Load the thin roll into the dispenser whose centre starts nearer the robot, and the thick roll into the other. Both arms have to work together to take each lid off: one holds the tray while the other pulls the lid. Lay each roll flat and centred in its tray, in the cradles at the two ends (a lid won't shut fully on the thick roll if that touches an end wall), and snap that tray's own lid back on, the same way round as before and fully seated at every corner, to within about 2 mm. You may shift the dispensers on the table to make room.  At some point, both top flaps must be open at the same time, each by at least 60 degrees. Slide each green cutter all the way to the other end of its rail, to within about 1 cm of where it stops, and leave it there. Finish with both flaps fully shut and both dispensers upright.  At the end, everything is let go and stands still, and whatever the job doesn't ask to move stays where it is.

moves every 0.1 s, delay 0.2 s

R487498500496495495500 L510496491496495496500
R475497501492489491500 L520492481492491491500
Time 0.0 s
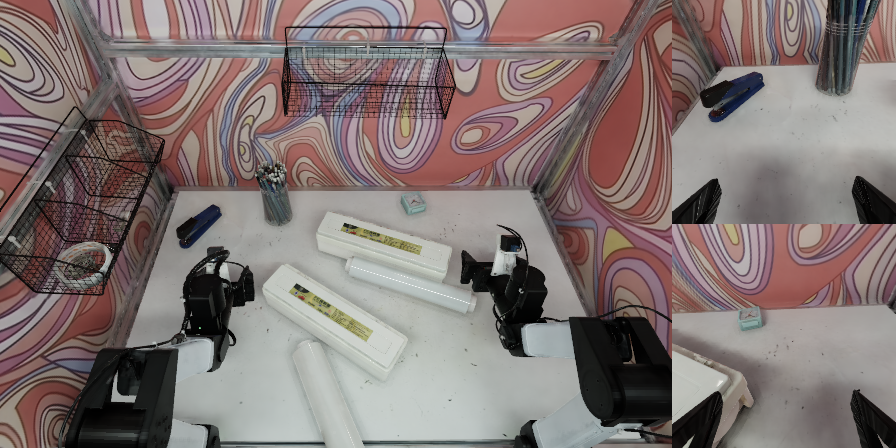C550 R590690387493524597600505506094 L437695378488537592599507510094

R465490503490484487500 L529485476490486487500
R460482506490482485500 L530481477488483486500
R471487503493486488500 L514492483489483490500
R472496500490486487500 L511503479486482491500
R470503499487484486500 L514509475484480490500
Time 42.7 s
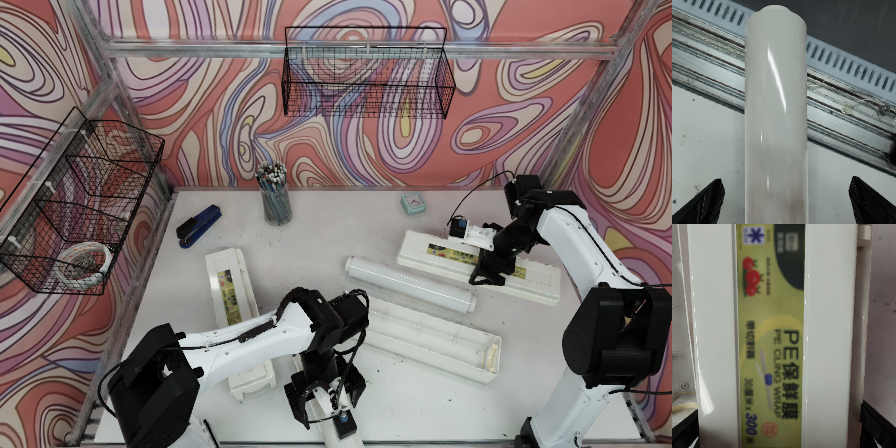C550 R579685373468594513533498594088 L501699298515589458409496459089

L506524507502500497500
L505522506
L506518506501501497500
L505516506
L504515505
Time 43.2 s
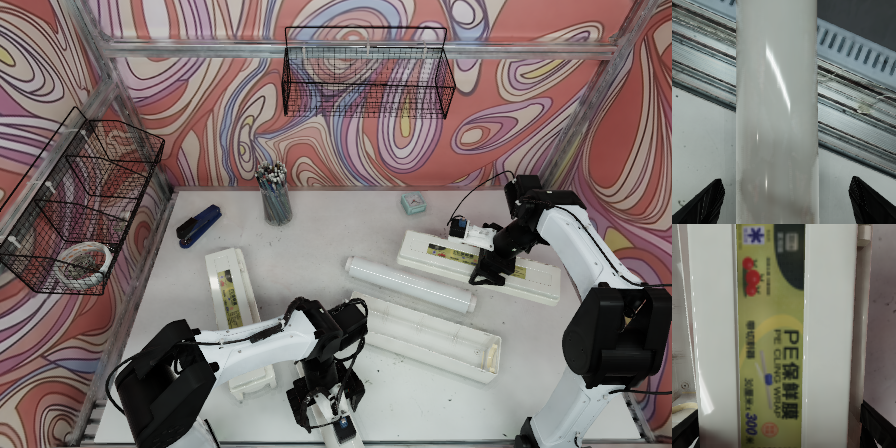C550 R579685373468594513533498594088 L501707298516590459409498459089

L504514504
L503514504
L503513504
L503511504
L504508504
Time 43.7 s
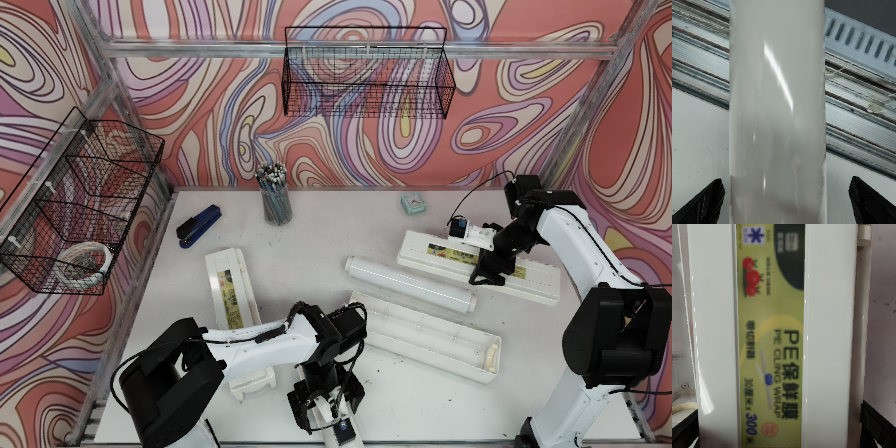C550 R579685373468594513533498594088 L501710298517590459409498459089

L504506504
L503506503
L503505503
L502505503
L502504503
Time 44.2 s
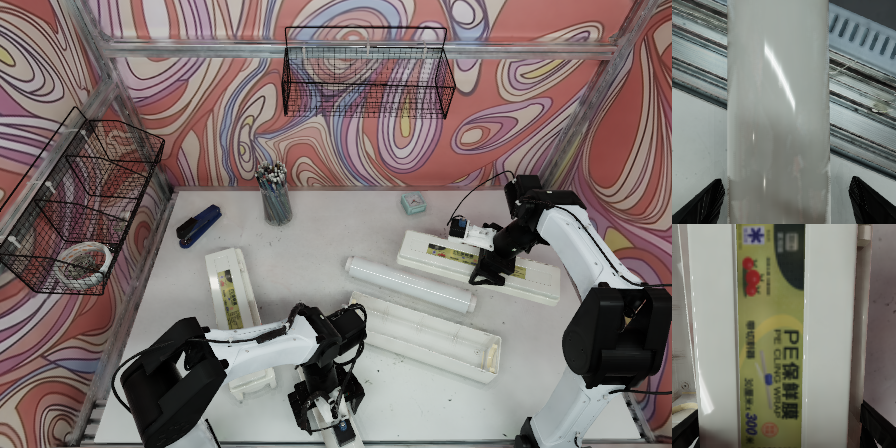C550 R579685373468594513533498594088 L501712298517590459409499459089

L502502502
L501501502
hold
hold
hold
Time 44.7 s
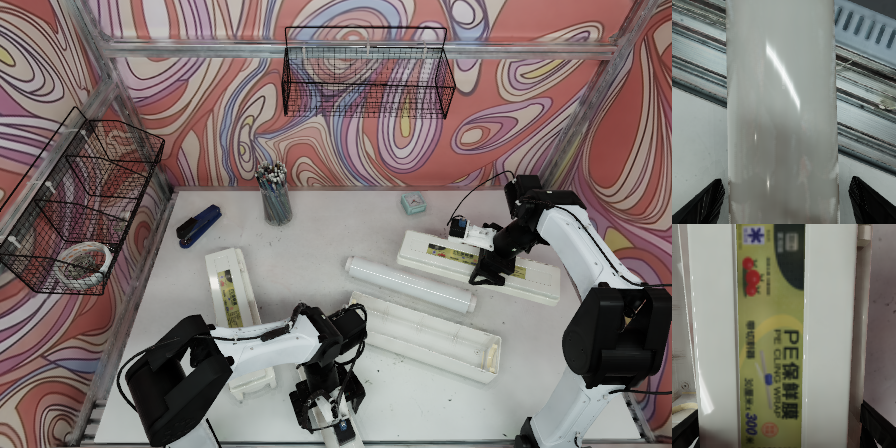C550 R579685373468594513533498594088 L502713299517590459408500460089

hold
hold
L500499499500500500466
L500500499500500500466
L500500499500500500481
L500500499500500501489
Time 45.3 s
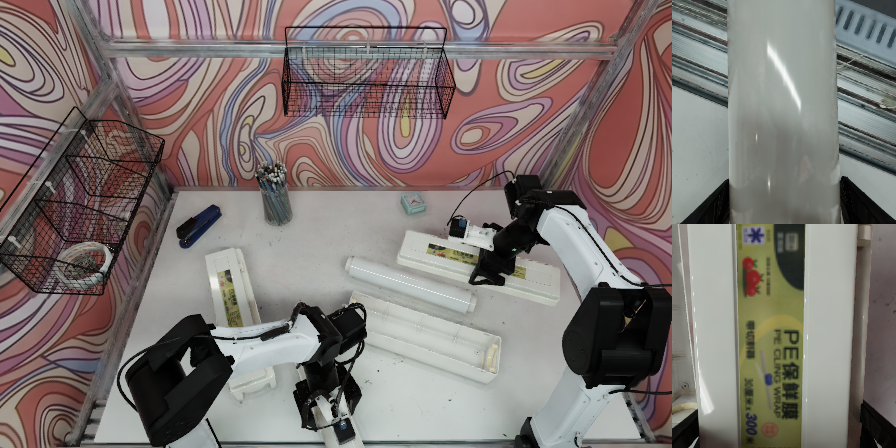C550 R579685373468594513533498594088 L502713299518590459408500460074

L500500499500500501489
L500500499500500501489
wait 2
L500488500
L499476500
L499465501
L501455500
L503448500500499497490
L502445498500499496490
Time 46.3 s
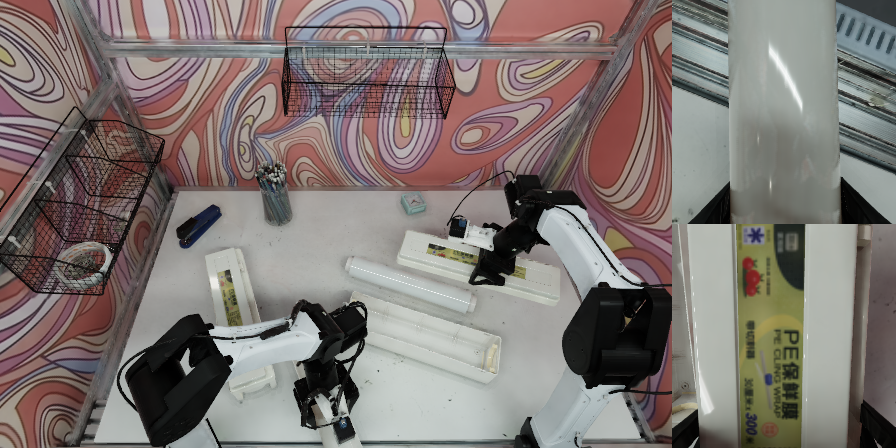C550 R579685373468594513533498594088 L501710299515590459408497461067

L500456497500499497490
L499468495
L498479495
L500482496
L502482498500499497490
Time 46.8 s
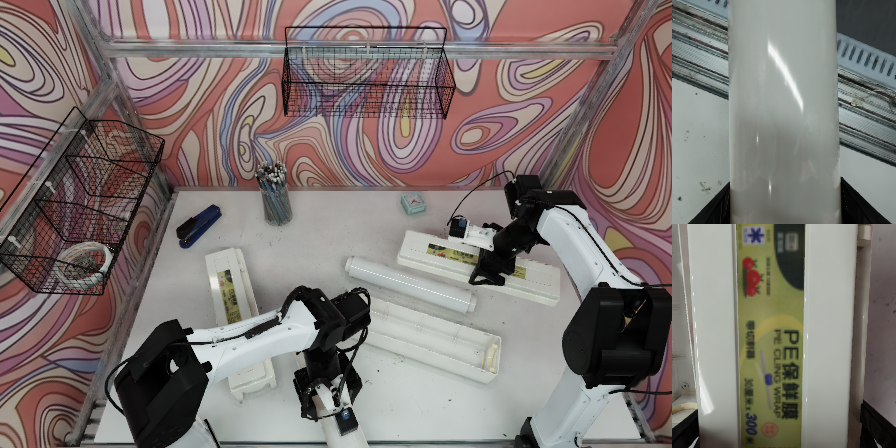C550 R579685373468594513533498594088 L501700300515590459408498461067

L503482499500499496490
L503484499501499496490
L503488499500499496490
L503494498
L503498499
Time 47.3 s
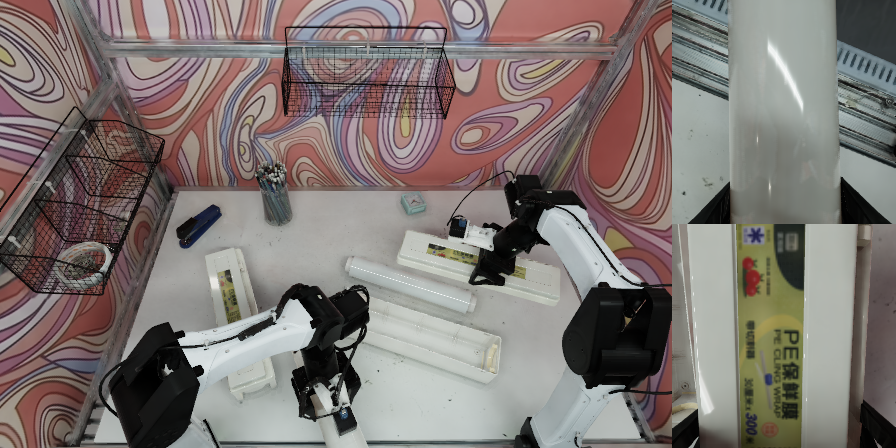C550 R579685373468594513533498594088 L501697300516590460408499460067

L503500499
L503500499
L503501500
L502501500
L502501501
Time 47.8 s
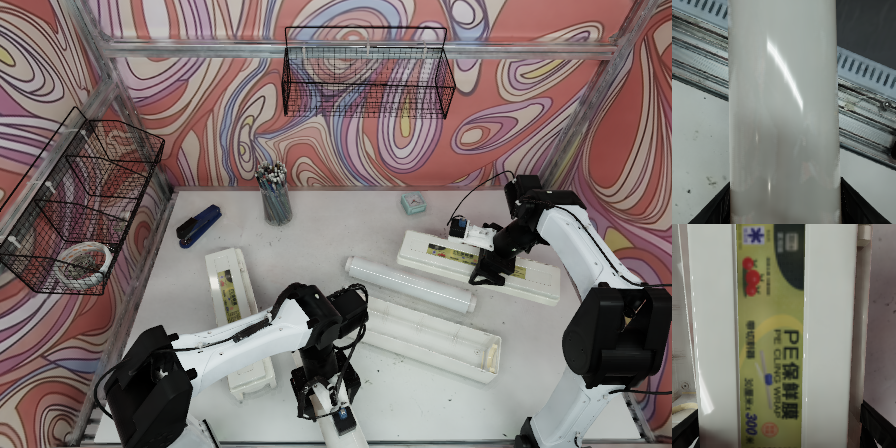C550 R579685373468594513533498594088 L501695299517590459408500460067

L501502501
L501502501
L501502501
L501502501
L501502501
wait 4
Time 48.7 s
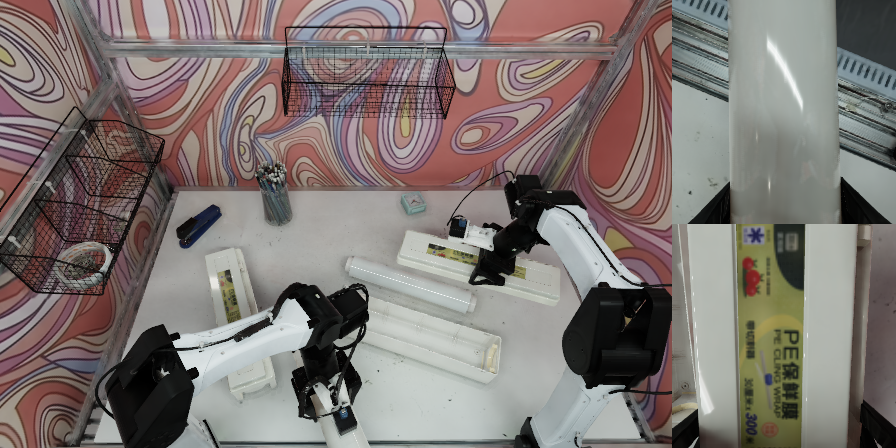C550 R579685373468594513533498594088 L502695299518589459408500460067

hold
L510494508500495500490
L520487517500490500490
L528481524499487500490
L531479526499484499490
L529480526497483500490
L526482524496482501490
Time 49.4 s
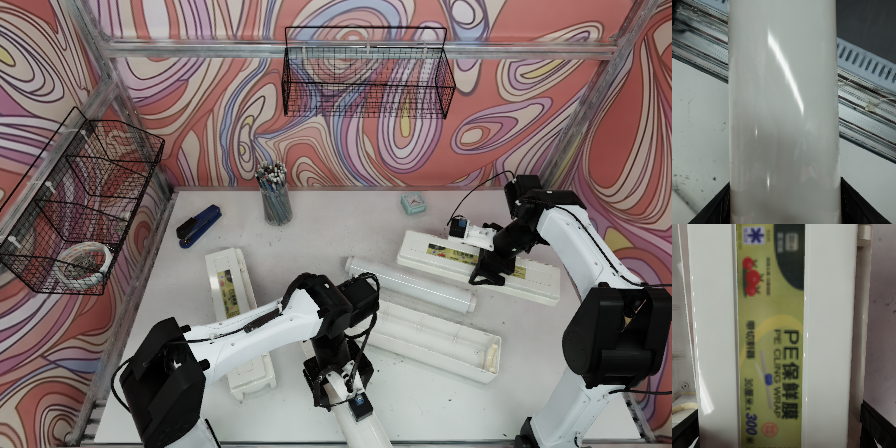C550 R579685373468594513533498594088 L508693303521590461411502455067

L528483524496482501490
L529484525497481501490
L530484526497481500490
L531486528497480499490
L532488529497480499490
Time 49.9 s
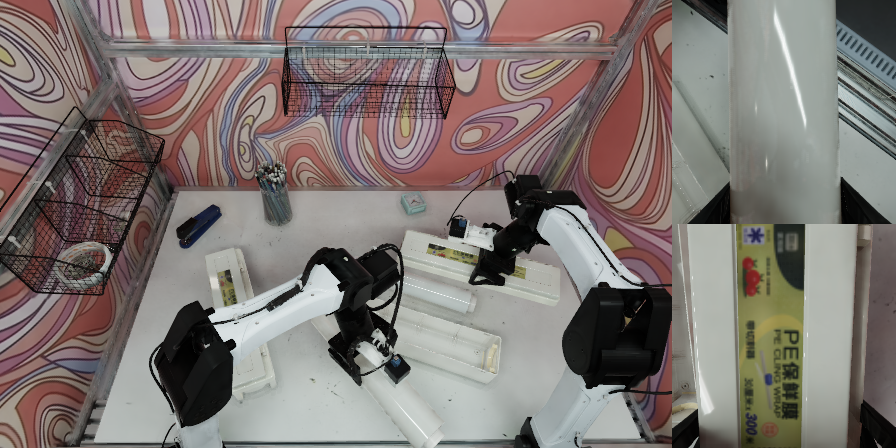C550 R579685373468594513533498594088 L522686315530589465423501436067

L533490530498480499490
L535492531498480498490
L536493532499480497490
L537494533500480497490
L538495535501480496490
